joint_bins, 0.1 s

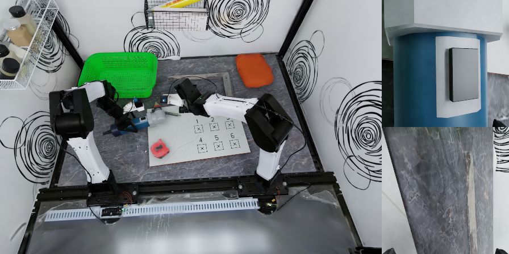R joints 44 106 70 -10 20 -53, 394 -8 121, 72 20 -66, 69 -10 72, 79. L joints 3 118 76 -67 32 81, 305 232 36, -24 -55 -80, -90 -18 39, 74. Camera -158 -16 858, 47 -1 -88, -6 -100 -2

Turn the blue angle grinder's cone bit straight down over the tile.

128 128 128 128 128 128 214 128 128 131 125 128 128 203
